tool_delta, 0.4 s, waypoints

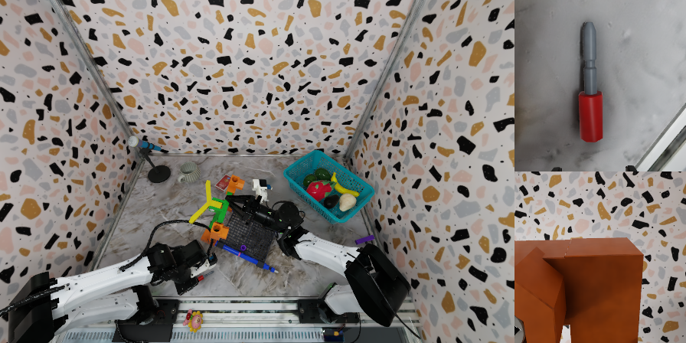R -79 572 367, -92 -23 33, -20 97 12, 16. L -223 839 203, 10 99 5, 51 -1 -86, 36. Camera 889, 1 76 64, 100 -1 0

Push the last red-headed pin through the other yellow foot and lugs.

R500500500500500500485 L514498536500506500501
